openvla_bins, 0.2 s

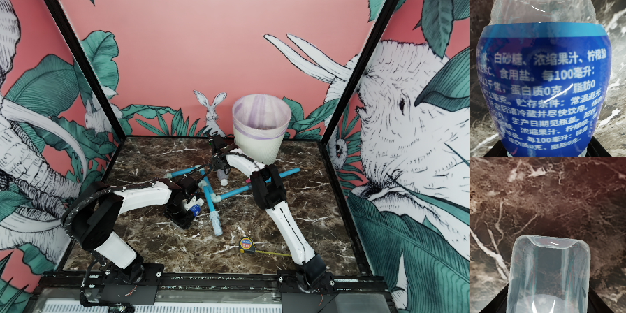R -68 44 1102, -14 22 96, 97 -18 18, 56. L -217 271 888, -2 66 75, 84 42 -35, 59. Camera 882, 2 -65 -76

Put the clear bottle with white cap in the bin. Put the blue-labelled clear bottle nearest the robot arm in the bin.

132 121 113 127 131 125 100 128 128 128 128 128 128 99
